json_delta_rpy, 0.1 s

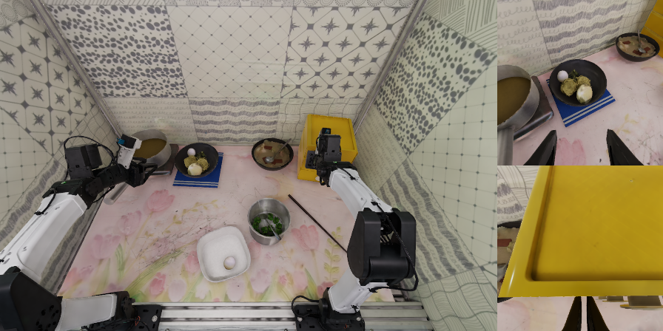R 500 -333 182, 76 -15 -63, -18 -98 1, 7. L 404 274 253, 75 -45 -48, -51 -86 2, 50. Camera -46 -58 800, 63 -1 -78, 0 -100 1

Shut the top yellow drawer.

{"right": {"position": {"x": 0.3, "y": 0.3, "z": 0.2}, "grip": 0.07}, "left": {"grip": 0.54}}
